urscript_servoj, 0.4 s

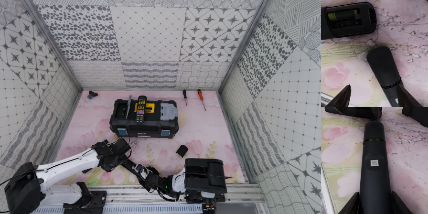R joints 81 100 19 43 22 14, 112 29 14, 47 67 -58, 82 -57 1, 46. L joints -50 75 44 -53 -13 -81, 167 161 68, 21 5 -98, 53 -85 7, 65. Camera -86 -51 896, 60 -4 -80, -3 -100 2
servoj([1.4138, 1.7404, 0.3390, 0.7464, 0.3779, 0.2480]) # right
rq_move(128) # right
servoj([-0.8797, 1.3046, 0.7667, -0.9174, -0.2270, -1.4144]) # left
rq_move(76) # left

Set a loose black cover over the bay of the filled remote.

servoj([1.2181, 1.6934, 0.2807, 0.8052, 0.0116, -0.0266]) # right
rq_move(173) # right
servoj([-0.8021, 1.0834, 0.6108, -0.7216, -0.1405, -0.9472]) # left
rq_move(73) # left
